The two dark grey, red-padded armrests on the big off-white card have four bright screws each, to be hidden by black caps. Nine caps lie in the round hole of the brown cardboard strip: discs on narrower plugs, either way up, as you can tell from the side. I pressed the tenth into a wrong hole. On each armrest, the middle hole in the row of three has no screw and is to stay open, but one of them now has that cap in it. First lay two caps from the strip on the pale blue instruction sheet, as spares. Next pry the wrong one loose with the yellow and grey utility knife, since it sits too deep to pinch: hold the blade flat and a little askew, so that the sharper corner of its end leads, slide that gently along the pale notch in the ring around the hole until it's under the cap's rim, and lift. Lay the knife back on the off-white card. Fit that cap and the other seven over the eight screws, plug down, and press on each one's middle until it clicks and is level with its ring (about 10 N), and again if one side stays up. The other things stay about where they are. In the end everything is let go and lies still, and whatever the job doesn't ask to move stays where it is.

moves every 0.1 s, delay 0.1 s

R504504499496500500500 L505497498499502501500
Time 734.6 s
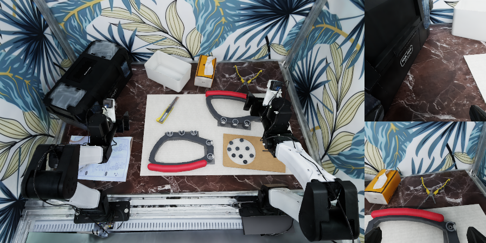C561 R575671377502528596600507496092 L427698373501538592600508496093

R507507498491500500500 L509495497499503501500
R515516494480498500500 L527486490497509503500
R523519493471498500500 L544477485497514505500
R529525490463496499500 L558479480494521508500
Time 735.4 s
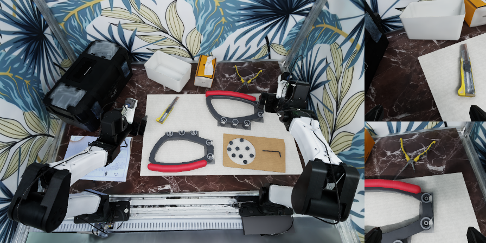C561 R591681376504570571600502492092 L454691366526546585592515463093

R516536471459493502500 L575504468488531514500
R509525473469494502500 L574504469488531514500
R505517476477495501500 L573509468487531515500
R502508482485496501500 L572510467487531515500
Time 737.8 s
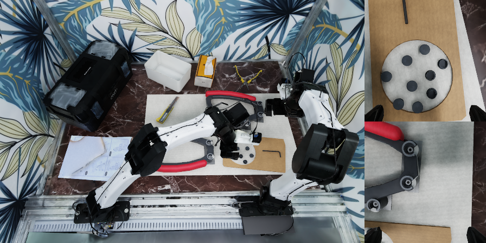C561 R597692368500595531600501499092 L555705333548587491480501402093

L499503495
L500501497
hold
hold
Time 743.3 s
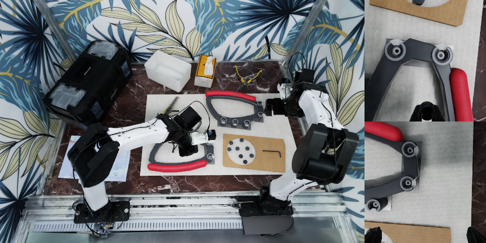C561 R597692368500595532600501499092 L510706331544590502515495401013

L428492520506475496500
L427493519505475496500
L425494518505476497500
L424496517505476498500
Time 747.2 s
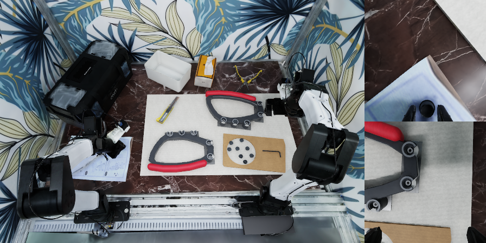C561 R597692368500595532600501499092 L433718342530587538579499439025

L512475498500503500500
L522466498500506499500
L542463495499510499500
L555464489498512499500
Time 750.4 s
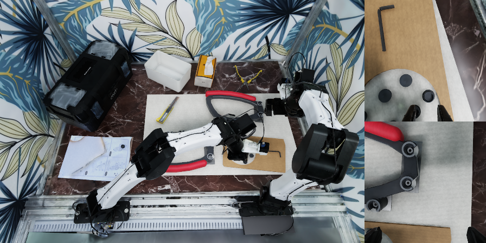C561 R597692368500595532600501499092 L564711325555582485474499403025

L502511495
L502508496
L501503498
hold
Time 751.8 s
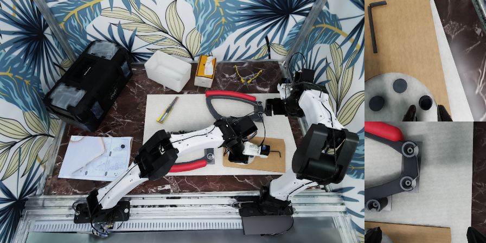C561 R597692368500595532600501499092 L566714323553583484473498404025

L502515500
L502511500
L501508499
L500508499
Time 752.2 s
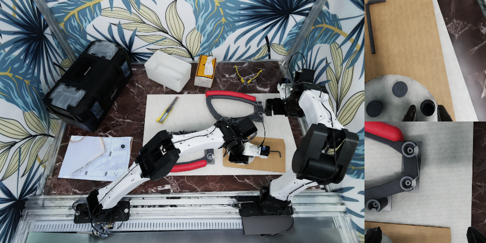C561 R597692368500595532600501499092 L566716324554583484473498404025

L500509499
L499509499
L499509498
L498507498
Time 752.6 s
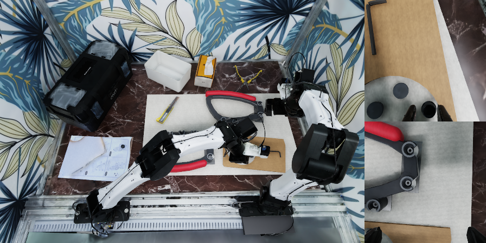C561 R597692368500595532600501499092 L567716324554583484473499404025

L499504499
hold
hold
hold
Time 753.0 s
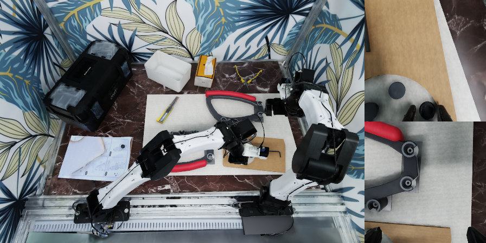C561 R597692368500595532600501499092 L566718323553583483473498404025

hold
L500499500500500500484
L500500500500500500484
L500499500500500500492
hold
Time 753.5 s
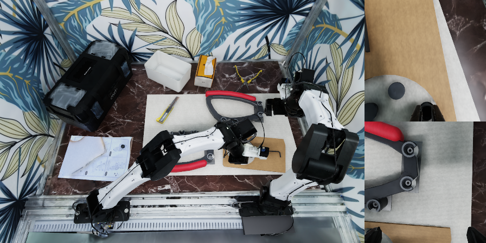C561 R597692368500595532600501499092 L566718323553583483473498404013

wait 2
L500500500500500500504
hold
L500495501
L500491503
L500485503
L500479503
L498467502
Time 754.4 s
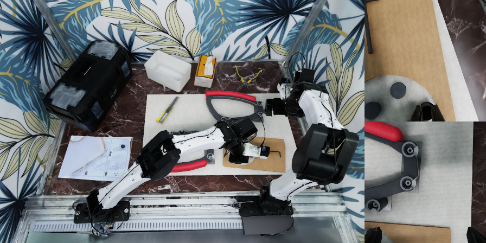C561 R597692368500595532600501499092 L567716324553583483473498404013

L495456502
L486456502500497500500
L478461503500495500500
L463472503500491501500
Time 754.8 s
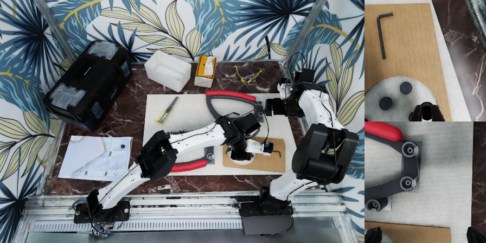C561 R597692368500595532600501499092 L566709323553583483473497404013

L459472508502488498500
L452473514503484496500
L451471521505481493500
L444472524506478492500
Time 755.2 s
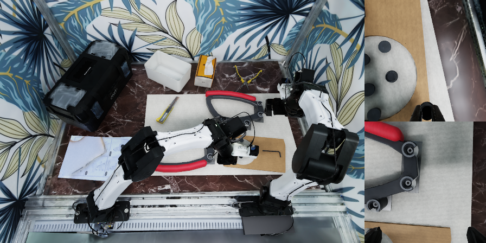C561 R597692368500595532600501499092 L549709320548586484482492402013

L440474524507477492500
L435476524507476493500
L433477524508475493500
L431480524507474493500
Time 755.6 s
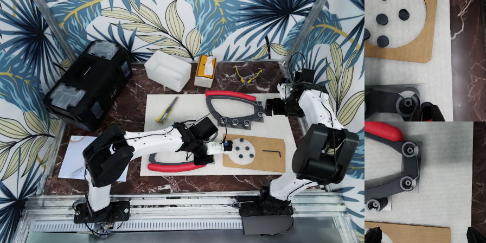C561 R597692368500595532600501499092 L526707322550586495503493400013

L428482523507474494500
L427484523507474495500
L426486521506475496500
L424489519506475497500
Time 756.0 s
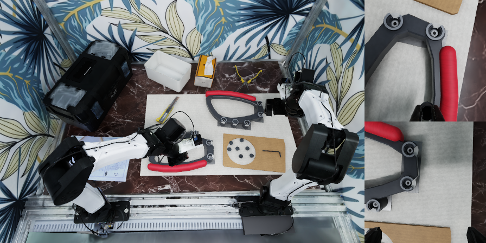C561 R597692368500595532600501499092 L500705325551585510527495404013

L422491517505476498500
L420494515505476499500
L419496512504477500500
L418498507502479501500
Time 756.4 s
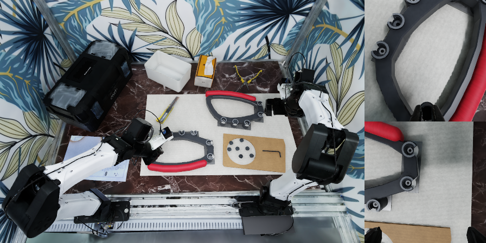C561 R597692368500595532600501499092 L475704330548583528553498415013

L419500504501481501500
L424501500500484501500
L430503497499486500500
L449509494499492500500
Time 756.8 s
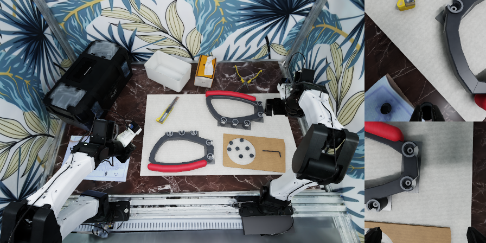C561 R597692368500595532600501499092 L447703334537583542575499434013

L466514493500497500500
L486524492
L496530494501504499500
L499526499503503500500
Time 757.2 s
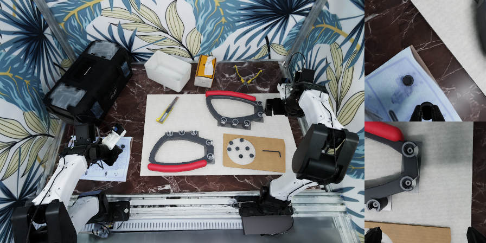C561 R597692368500595532600501499092 L435709332534584541580497441013

L499517505505502500500
L499507509508501500500
L499504509507501500500
L499501506506501500500
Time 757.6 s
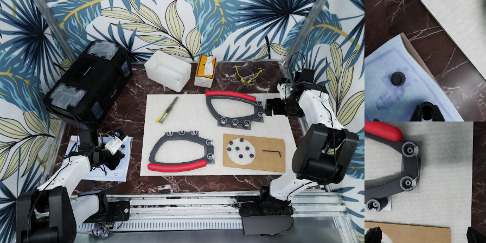C561 R597692368500595532600501499092 L435717331535585540579496439013

L499499505505501500500
L499498503504500500500
L499498502
L499499501
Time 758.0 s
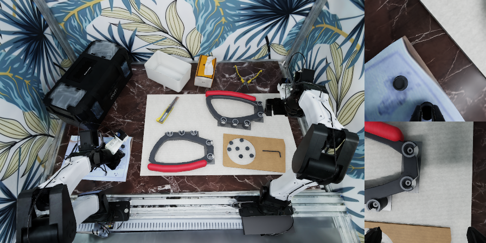C561 R597692368500595532600501499092 L435717332535584542579497439013

hold
L499498500
L499498501
L499497501
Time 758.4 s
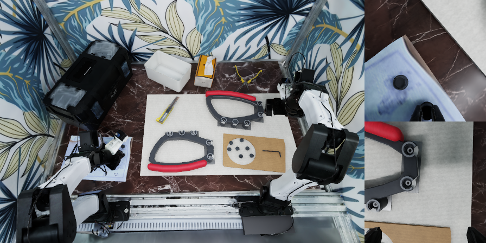C561 R597692368500595532600501499092 L435718332535583543579498439013

hold
hold
hold
hold
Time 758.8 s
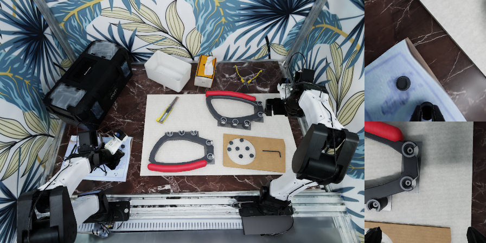C561 R597692368500595532600501499092 L435717332535583544579499439013

hold
L500501499499500500514
L500501499499500500512
L500501499499500500508
hold
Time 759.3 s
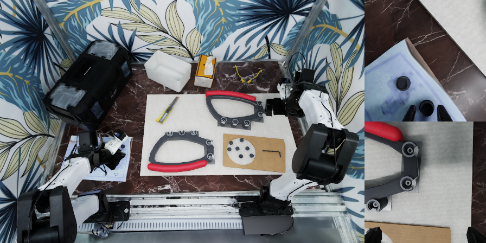C561 R597692368500595532600501499092 L435717332535583544579499439025

hold
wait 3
L501492501
L502484502
L509471511
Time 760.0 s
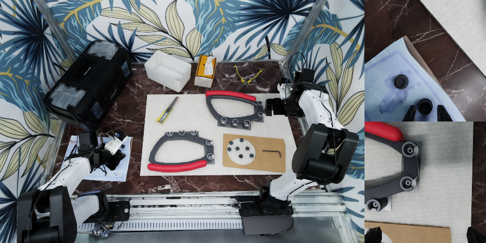C561 R597692368500595532600501499092 L435717331536583543579498439025

L515459521501498501500
L528456533500496502500
L534459541497493503500
L540475549495489503511
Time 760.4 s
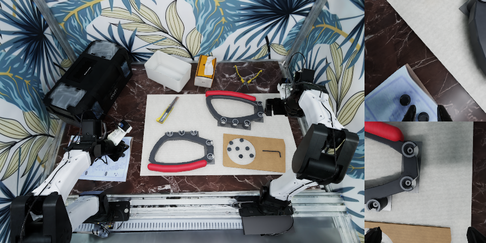C561 R597692368500595532600501499092 L443705339537582543576499435025

L541489555495486504511
L544498560496484504514
L546497567499484504509
L548492572501484504506
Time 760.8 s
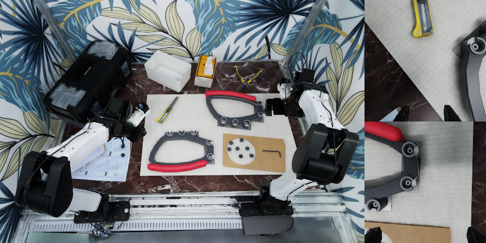C561 R597692368500595532600501499092 L459703354533587536579495439041

L550491573502485504500
L545496564502486503500
L538504553500488504500
L529515541498489504500
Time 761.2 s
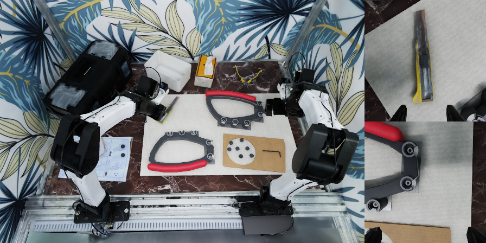C561 R597692368500595532600501499092 L476701377529588539584497446044

L527520537498491504500
L519518526499493504500
L513513518500494503500
L505505510501495503500
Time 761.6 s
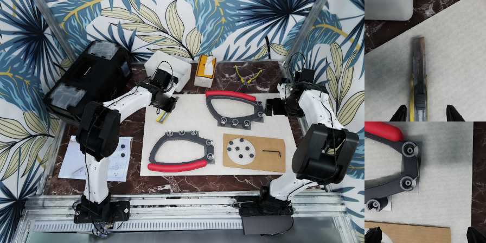C561 R597692368500595532600501499092 L485708387525589537587497450044

L502500508502496502500
L501499507503496502500
L500500506502497502500
L500500506502497502500
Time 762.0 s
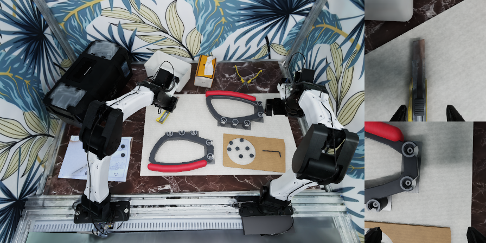C561 R597692368500595532600501499092 L486708388524590537587497451044

L501500505502497502500
L501500504502498502500
L501500503
L500500502
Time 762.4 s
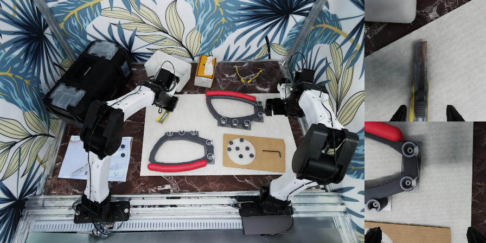C561 R597692368500595532600501499092 L486708389522590538588499453044

L500499502
hold
hold
hold
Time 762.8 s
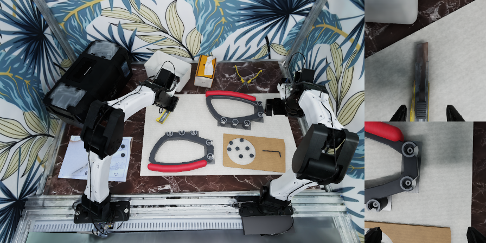C561 R597692368500595532600501499092 L486708389521590539589500453044

L499504503
L498508506
L498515508
L499519509
L499519508
L498517506
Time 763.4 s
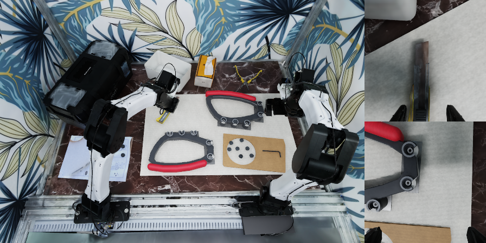C561 R597692368500595532600501499092 L486713390520590538589500454044

L498514504
L498514501
L497513499
L497511498
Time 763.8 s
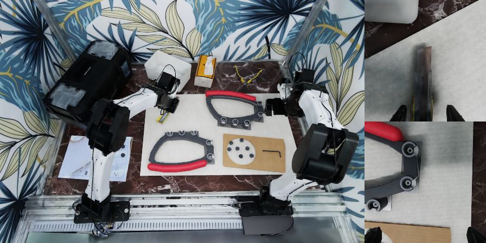C561 R597692368500595532600501499092 L486716392521589540589500454044

L497509498
L496507498
L496507497
L496508497
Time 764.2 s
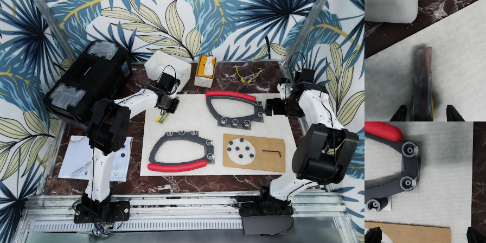C561 R597692368500595532600501499092 L487717392521589540589500454044

L496507497
L498504499
hold
hold
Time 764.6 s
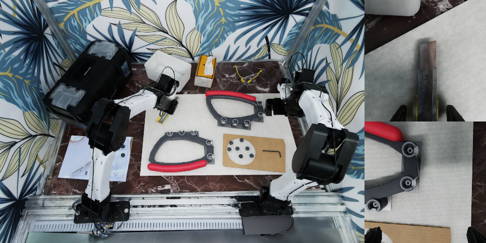C561 R597692368500595532600501499092 L485718392521589540588500453044

hold
hold
hold
hold
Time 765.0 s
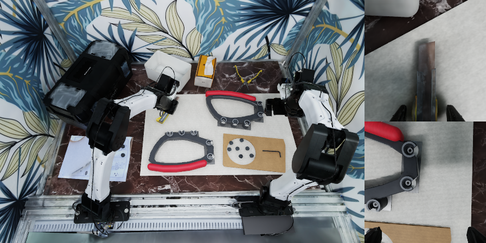C561 R597692368500595532600501499092 L485718392521589539588500453044

L500500499500500500486
L500500499500499500486
L500500499500499500492
hold
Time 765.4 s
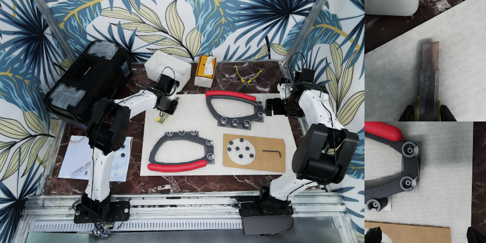C561 R597692368500595532600501499092 L485719392521589539588500453031

hold
hold
L500499500500500500492
L500498500500500500492
L500499500500500500495
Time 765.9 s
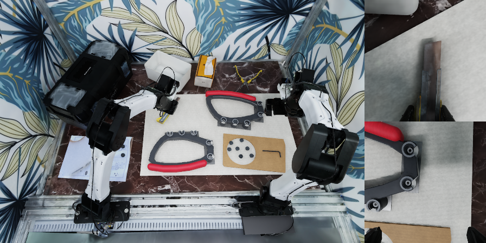C561 R597692368500595532600501499092 L485719392521589539588500453028

L500499500500500500495
L500498500500500500495
L500499500500500500487
hold
hold
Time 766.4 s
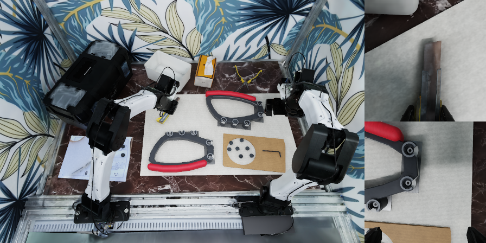C561 R597692368500595532600501499092 L485719392521589539588500453028

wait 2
L501493500
L501487500
L510484498500495500490
L518481496501491500490
L536481494502484500490
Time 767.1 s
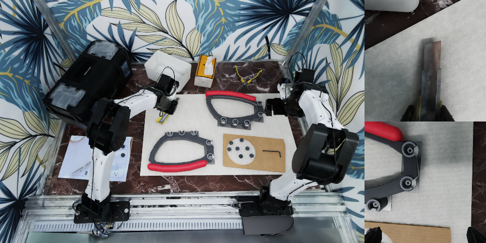C561 R597692368500595532600501499092 L486718391520590538589499455028

L549485491502479500490
L551491491502475500490
L544499490500472501490
L523505493499474502490
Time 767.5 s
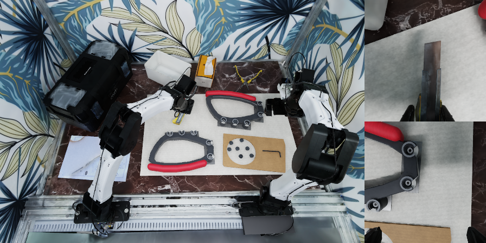C561 R597692368500595532600501499092 L504713388516589543595498468028

L510504497500477503490
L497507500500483503490
L495508504501489503490
L495510504502494503490
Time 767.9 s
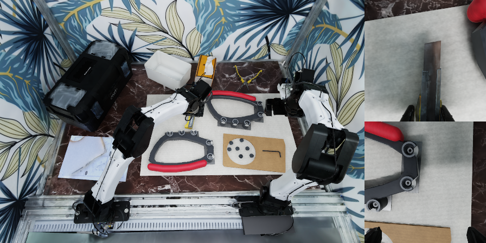C561 R597692368500595532600501499092 L511716385508590543599498485028

L496510504502496503490
L497505505502497502490
L497503506503498502490
L497502506503498501490
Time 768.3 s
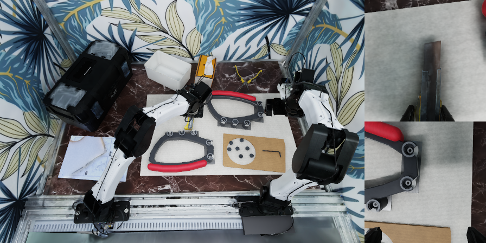C561 R597692368500595532600501499092 L510718385506590542599499488028

L498501506503498501490
L498501505502498502490
L497502504502499502490
L497501504
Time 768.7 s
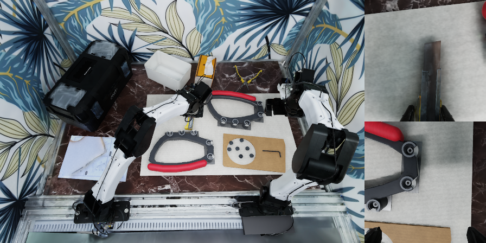C561 R597692368500595532600501499092 L510718385505590543599499489028

L499499504
L500499502
hold
hold
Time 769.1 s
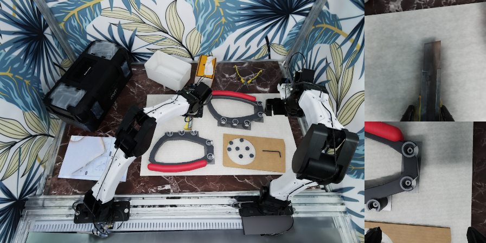C561 R597692368500595532600501499092 L510719386504590544599501490028

hold
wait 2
R495501502 L501499501500500500518
R489502503 L501499500500500500518
R473504506499502500489 L500499500500500500513
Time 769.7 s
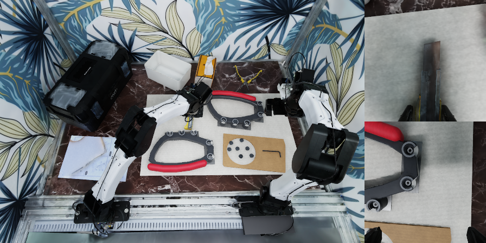C561 R597692368500595532600501499092 L510718386504589545599501490037

R459506509499502500489 L499502498
R442509513498503500481 L498496498
R436512514498506500487 L498489498
R433514516497508499481 L493479497500501500500
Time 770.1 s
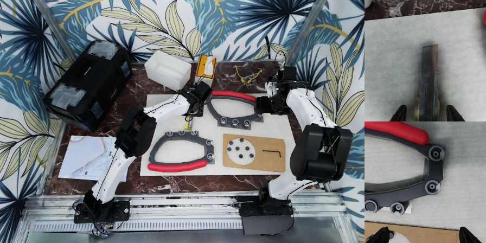C561 R583693371499595531600501501073 L510718387504589545599501490044

R433514518497510499487 L488471495500503500500
R433510521499511499480 L476470490502508499491
R433508522500511499487 L467468486503512498491
R433508520499511499493 L455465486505517496486
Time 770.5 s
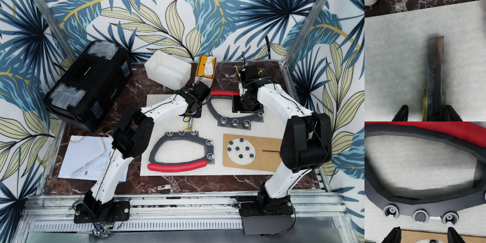C561 R558697375499596527600501499048 L506716383503590544599503486038

R433510518498511498500 L453463490507521493490
R437511516497511498500 L449465487509525492489
R440512513497510498500 L450464486510528491494
R446515510497509497500 L460467487510528491500
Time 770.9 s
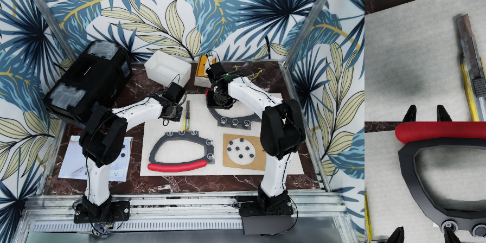C561 R534700381499596526600502494045 L485710377510589544596503471023

R449519508497508497500 L470469490510527492500
R457523506497507496500 L485475492508523493500
R463526505497506496500 L493482491506519494500
R478522502497505496500 L502486493504513495500
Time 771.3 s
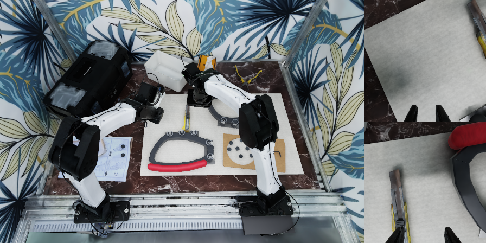C561 R515704385500597525599503490045 L471704374522586546589502454021

R487517500498504496500 L506488494503509495500
R496510498499503496500 L507488496503506495500
R499505499500502496500 L506488496503505495500
R500505499500501497500 L505489496503504495500
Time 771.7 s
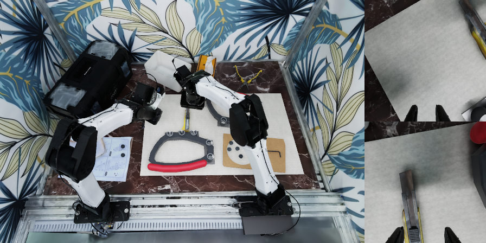C561 R510708386501597524599502487045 L471704373525586545586502448021

R500505499500501497500 L505489496502503495500
R499505499500501497500 L504489498502502496500
R500505499500501497500 L503492500502501497500
R499505499499500497500 L501498500
